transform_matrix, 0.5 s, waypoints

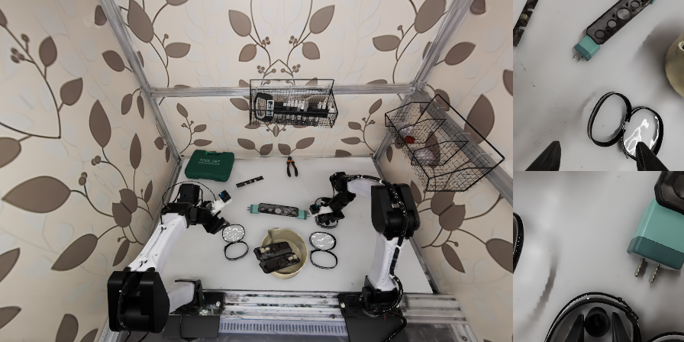R 331 -202 21, -13 42 -90, 96 28 0, 20. L 266 218 150, 36 -48 -80, -79 -61 1, 62. Camera -145 48 887, 66 4 -75, 1 -100 -4
right matrix: -0.252 0.959 -0.127 0.331 0.861 0.282 0.423 -0.202 0.442 -0.003 -0.897 0.021; gripper: 0.020
left matrix: 0.487 -0.794 0.363 0.266 -0.631 -0.607 -0.483 0.218 0.604 0.006 -0.797 0.150; gripper: 0.062

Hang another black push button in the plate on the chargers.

right matrix: -0.168 0.985 -0.044 0.340 0.883 0.170 0.438 -0.165 0.439 0.035 -0.898 0.088; gripper: 0.016
left matrix: 0.487 -0.795 0.363 0.266 -0.631 -0.607 -0.483 0.218 0.604 0.007 -0.797 0.150; gripper: 0.063
